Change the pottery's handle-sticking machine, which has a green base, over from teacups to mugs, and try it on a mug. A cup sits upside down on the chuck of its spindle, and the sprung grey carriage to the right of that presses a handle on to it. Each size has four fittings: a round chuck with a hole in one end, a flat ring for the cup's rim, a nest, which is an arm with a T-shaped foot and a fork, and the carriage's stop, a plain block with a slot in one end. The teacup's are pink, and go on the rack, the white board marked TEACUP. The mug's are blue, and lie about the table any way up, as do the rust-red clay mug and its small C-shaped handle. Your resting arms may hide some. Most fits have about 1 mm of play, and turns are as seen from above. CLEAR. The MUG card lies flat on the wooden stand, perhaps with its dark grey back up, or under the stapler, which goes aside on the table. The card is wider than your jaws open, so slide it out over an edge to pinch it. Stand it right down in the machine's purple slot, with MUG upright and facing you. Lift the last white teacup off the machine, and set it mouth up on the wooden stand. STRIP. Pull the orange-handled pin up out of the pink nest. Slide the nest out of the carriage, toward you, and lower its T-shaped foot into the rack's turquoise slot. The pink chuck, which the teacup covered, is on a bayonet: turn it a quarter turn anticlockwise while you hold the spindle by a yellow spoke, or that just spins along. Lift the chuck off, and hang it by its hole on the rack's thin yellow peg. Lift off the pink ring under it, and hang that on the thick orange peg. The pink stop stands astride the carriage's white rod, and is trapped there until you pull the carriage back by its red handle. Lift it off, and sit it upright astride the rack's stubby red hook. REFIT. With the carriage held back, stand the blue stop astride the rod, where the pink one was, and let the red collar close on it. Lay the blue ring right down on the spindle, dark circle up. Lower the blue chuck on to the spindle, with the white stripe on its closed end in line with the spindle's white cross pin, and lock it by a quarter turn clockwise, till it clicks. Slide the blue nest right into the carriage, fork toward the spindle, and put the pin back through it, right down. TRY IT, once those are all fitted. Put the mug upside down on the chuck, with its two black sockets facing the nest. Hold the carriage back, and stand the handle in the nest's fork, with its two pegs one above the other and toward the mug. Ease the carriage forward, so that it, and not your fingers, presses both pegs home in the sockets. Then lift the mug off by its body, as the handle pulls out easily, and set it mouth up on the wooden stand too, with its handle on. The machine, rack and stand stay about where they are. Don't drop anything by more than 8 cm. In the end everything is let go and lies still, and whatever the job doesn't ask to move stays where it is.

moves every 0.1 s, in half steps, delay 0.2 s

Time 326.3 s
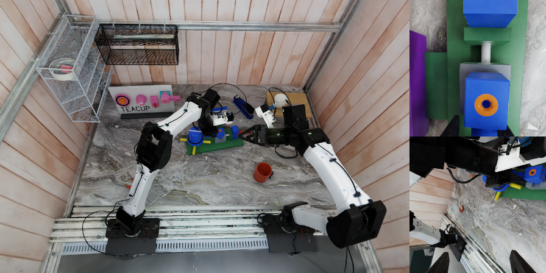C557 R544672360419553526559575532063 L523720394533594511522503403036

L497500488
L484484475491502504500
L469468463486502507500
L457436456484502508500
L449406452486504507500
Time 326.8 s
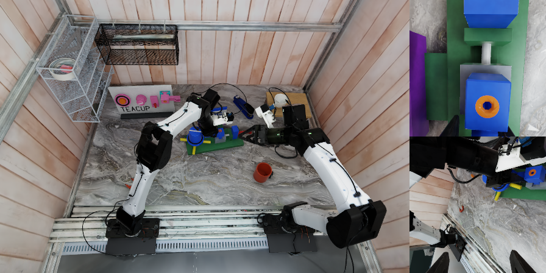C557 R544672360419553526559575532063 L523720394533594510522503403037

L451374451489504505500
L450360446491506504500
L454358459497508502500
L453368469502510503500
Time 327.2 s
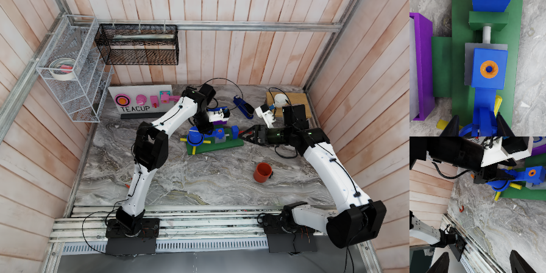C557 R544672360419553526559575532063 L517711394530595508523501403037

L443408482508512512500
L432450492509516521500
L403502494504520538500
L380522500506524549500
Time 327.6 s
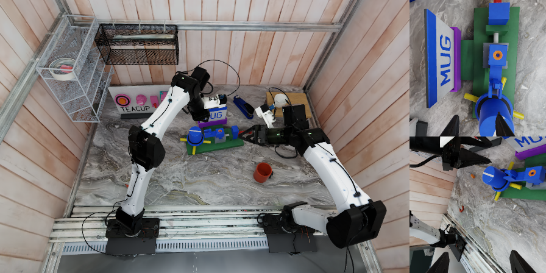C557 R544672360419553526559575532063 L510692398530594518521512403037

L354530500504526557500
L337532497501530564500
L333516497501532564500
L334502499503534563500
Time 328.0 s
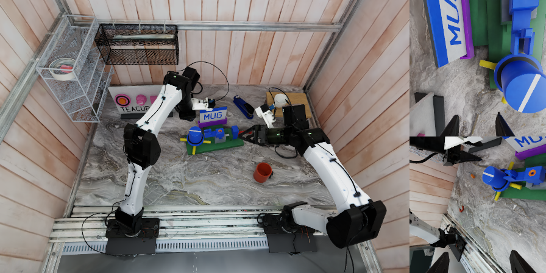C557 R544672360419553526559575532063 L489701402508598518509518402037

L340506493500534562500
L346514491496534560500
L362540476490530554500
L374562465486524548500
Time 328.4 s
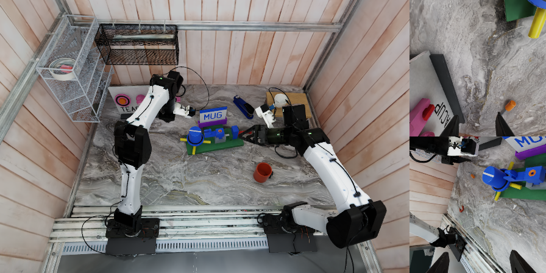C557 R544672360419553526559575532063 L466706404485597520493519402037

L403574447481520536500
L427574440480516528500
L454554441483514518500
L470536443484510513500
